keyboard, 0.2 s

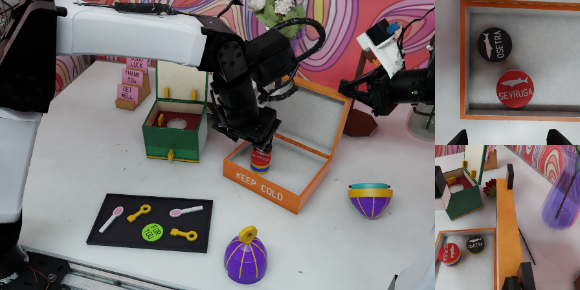R 248 360 601, -68 42 60, 66 0 75, 0. L 65 447 551, 22 93 30, 82 -1 -57, 60. Camera 566, 0 64 77, 100 0 0

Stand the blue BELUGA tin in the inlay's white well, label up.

L> d2 f1 s1
